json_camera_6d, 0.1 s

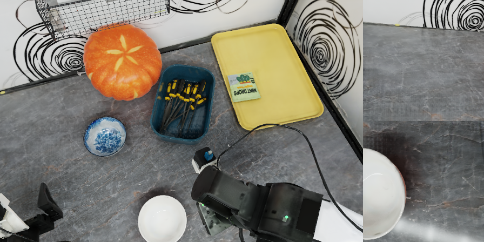R 56 175 585, -34 19 92, 86 -32 38, 29. L -359 171 622, -35 -72 60, 93 -35 11, 88. Camera 754, 0 -43 -90
{"right": {"position": [0.056, 0.175, 0.585], "rotation": [-0.372, -0.927, 0.057, 0.865, -0.323, 0.384], "gripper": 0.029}, "left": {"position": [-0.359, 0.171, 0.622], "rotation": [-0.129, -0.594, -0.794, 0.928, -0.354, 0.114], "gripper": 0.088}}

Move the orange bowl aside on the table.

{"right": {"position": [0.047, 0.187, 0.579], "rotation": [-0.386, -0.914, 0.127, 0.858, -0.305, 0.414], "gripper": 0.028}, "left": {"position": [-0.359, 0.171, 0.622], "rotation": [-0.129, -0.594, -0.794, 0.928, -0.354, 0.114], "gripper": 0.088}}
